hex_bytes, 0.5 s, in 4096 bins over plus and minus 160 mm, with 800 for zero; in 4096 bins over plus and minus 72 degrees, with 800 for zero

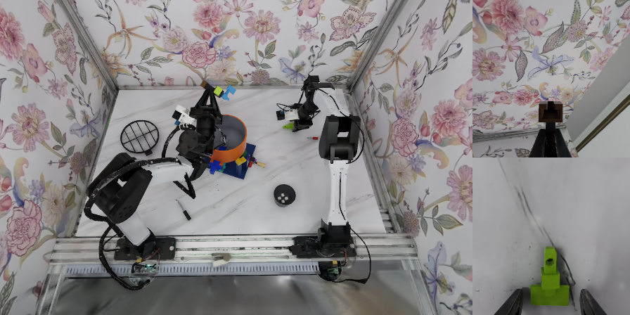R 255 884 676, -26 96 11, -13 -14 98, 50. L -81 566 555, 8 -40 91, -35 -87 -35, 8. Camera 903, 0 87 50, 100 0 0

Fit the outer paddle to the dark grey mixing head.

8028018097FF8007F8FFF800800800800800800FFF
